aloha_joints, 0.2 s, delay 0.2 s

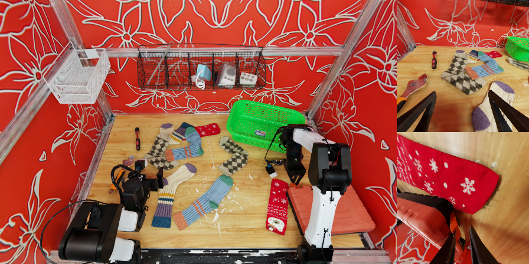R joints -1 125 93 -84 12 -86, 305 -348 33, -44 -19 -88, 90 -9 -42, 21. L joints -4 81 5 61 2 -3, 331 275 90, 96 -10 -25, -9 -99 7, 92. Camera -133 65 875, 65 1 -76, 0 -100 -1
[-0.063, 1.411, 0.088, 1.071, 0.036, -0.050, 1.00, -0.014, 2.185, 1.621, -1.465, 0.212, -1.508, 0.23]

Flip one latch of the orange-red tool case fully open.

[-0.063, 1.411, 0.088, 1.071, 0.036, -0.050, 1.00, -0.013, 2.220, 1.618, -1.404, 0.211, -1.507, 0.22]
